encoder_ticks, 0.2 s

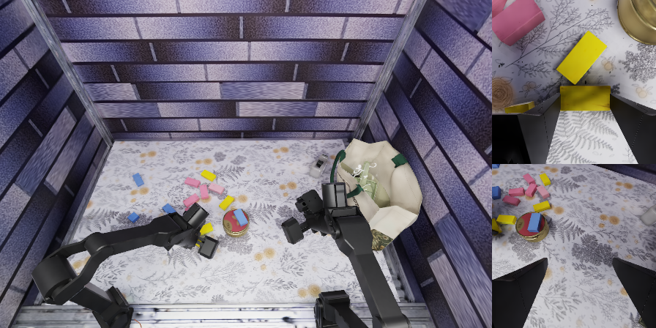R joints 5 55 49 -48 -16 -19, 249 -235 173, 54 33 -77, 50 -87 -2, 82. L joints -44 90 45 -27 -6 -17, 237 103 16, 30 -14 -94, -43 -90 0, 56. Camera -129 -65 888, 64 0 -77, -1 -100 0
2108,2670,2606,1501,1868,1830,82,1551,3069,2561,1743,1980,1853,56

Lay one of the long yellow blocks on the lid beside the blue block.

2108,2670,2606,1501,1868,1830,81,1550,3046,2592,1688,1982,1858,51
